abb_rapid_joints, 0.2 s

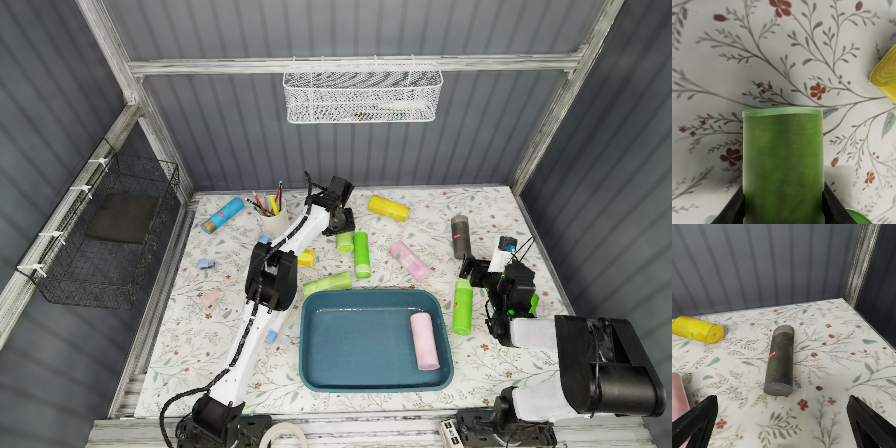R joints -5 84 18 50 0 4, 377 -336 129, 96 -9 -28, -11 -99 -7, 97. L joints -27 155 141 -47 0 -33, 567 31 27, 43 -21 -88, 6 -96 26, 42. Camera -123 50 893, 63 0 -78, -2 -100 -2
T_ROB_R: MoveAbsJ [-5.2,83.8,17.9,50.1,0.3,3.6], vmax, fine, tool0;
T_ROB_R: g_MoveTo 97.0;
T_ROB_L: MoveAbsJ [-26.9,155.4,141.2,-47.3,0.0,-32.6], vmax, fine, tool0;
T_ROB_L: g_MoveTo 41.8;

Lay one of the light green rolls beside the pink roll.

T_ROB_L: MoveAbsJ [-26.9,153.9,141.5,-49.8,0.4,-32.7], vmax, fine, tool0;
T_ROB_L: g_MoveTo 27.6;
